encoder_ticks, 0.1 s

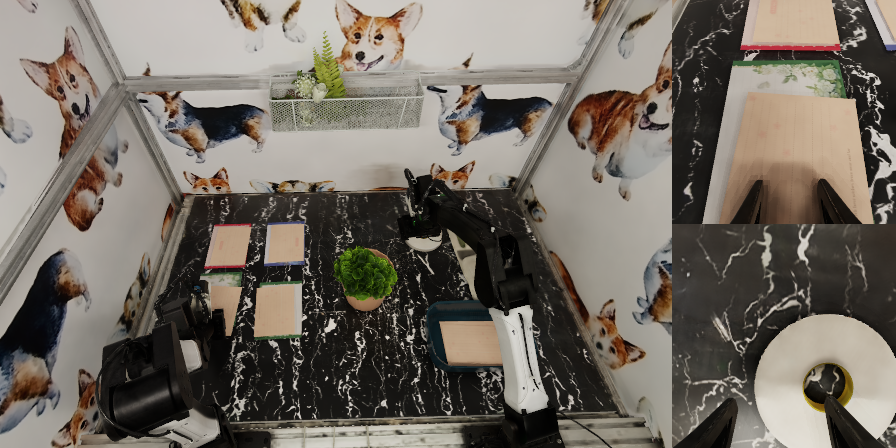R joints 12 138 115 -43 3 6, 551 -179 39, 40 5 -92, 13 -99 0, 66. L joints 21 88 16 29 15 14, 314 384 18, 76 2 -65, 2 -100 0, 40. Camera -121 66 894, 64 -1 -77, -2 -100 -1
2187,3617,3362,1555,2083,2112,66,2293,3048,2235,2382,2223,2203,40

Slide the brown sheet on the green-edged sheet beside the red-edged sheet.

2187,3617,3362,1555,2083,2112,66,2279,3090,2247,2406,2216,2192,42
